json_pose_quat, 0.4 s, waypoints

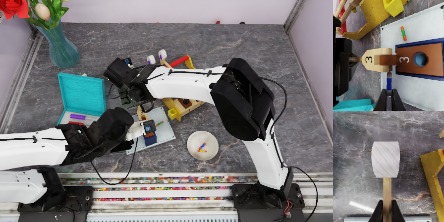R 325 93 57, 49 16 -86, 33 -95 1, 9. L 207 107 65, 64 -27 -72, -77 -24 -59, 6. Camera -120 2 709, 51 -2 -86, -1 -100 1
{"right": {"position": [0.325, 0.093, 0.057], "rotation": [0.041, -0.950, -0.160, -0.264], "gripper": 0.009}, "left": {"position": [0.207, 0.107, 0.065], "rotation": [0.112, -0.703, 0.606, -0.355], "gripper": 0.006}}

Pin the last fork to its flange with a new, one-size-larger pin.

{"right": {"gripper": 0.000}, "left": {"position": [0.212, 0.103, 0.068], "rotation": [0.120, -0.704, 0.596, -0.368], "gripper": 0.000}}
